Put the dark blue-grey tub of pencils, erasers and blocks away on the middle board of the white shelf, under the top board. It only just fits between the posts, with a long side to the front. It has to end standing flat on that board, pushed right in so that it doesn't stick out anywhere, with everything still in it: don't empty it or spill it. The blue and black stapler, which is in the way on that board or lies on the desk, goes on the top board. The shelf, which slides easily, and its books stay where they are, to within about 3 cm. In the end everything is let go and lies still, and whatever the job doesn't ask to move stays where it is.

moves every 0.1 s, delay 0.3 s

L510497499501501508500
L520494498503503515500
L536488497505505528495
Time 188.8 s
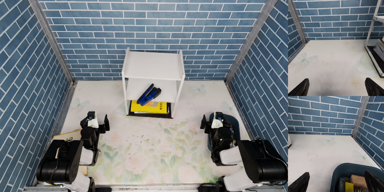C552 R606694373519516597597484484093 L445695371494516598600503506093

L543483495508505539495
L547480495510504546493
L546479495512503550500
L544476497513502551494
L545471499514502552500
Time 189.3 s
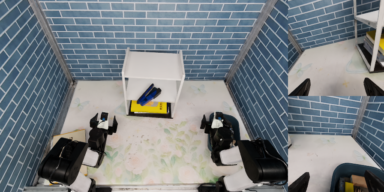C552 R606694373519516597597484484093 L463692370502511599594533494087

L546469500515502551495
L547473499514502552500
L548478499513502552494
L549479499512503553500
L547481499511503550495
